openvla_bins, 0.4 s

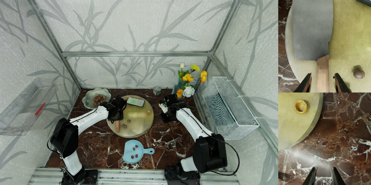R 182 183 841, -11 41 90, 93 -29 24, 31. L -161 182 890, -3 35 94, 99 -8 7, 40. Camera 888, -2 -66 -75

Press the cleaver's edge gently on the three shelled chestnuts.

128 128 128 128 128 128 80 128 128 128 128 129 128 103
